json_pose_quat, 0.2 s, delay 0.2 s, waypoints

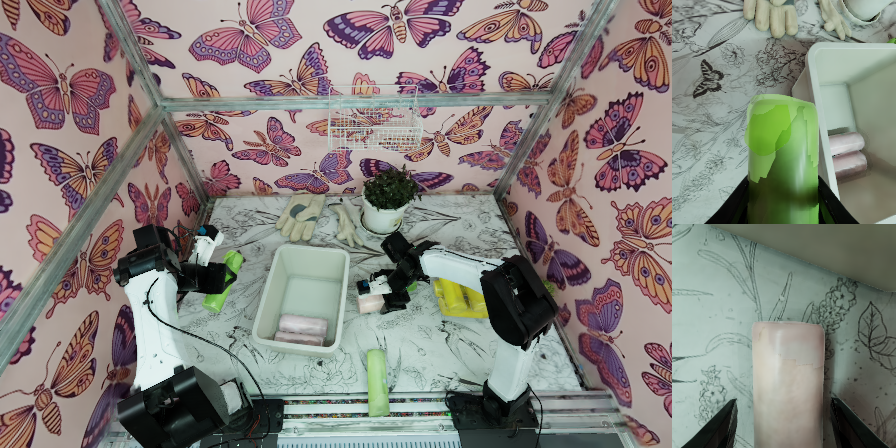R 284 -58 34, -7 40 -91, 98 22 2, 65. L 263 341 221, 45 -36 -82, -29 -92 26, 42. Camera -118 72 883, 63 0 -77, -1 -100 -1
{"right": {"position": [0.284, -0.058, 0.034], "rotation": [0.156, -0.611, -0.764, -0.136], "gripper": 0.065}, "left": {"position": [0.263, 0.341, 0.221], "rotation": [0.164, 0.947, -0.106, 0.256], "gripper": 0.042}}

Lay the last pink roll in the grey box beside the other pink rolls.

{"right": {"position": [0.286, -0.065, 0.024], "rotation": [0.141, -0.621, -0.763, -0.110]}, "left": {"position": [0.264, 0.341, 0.221], "rotation": [0.163, 0.946, -0.106, 0.258], "gripper": 0.020}}
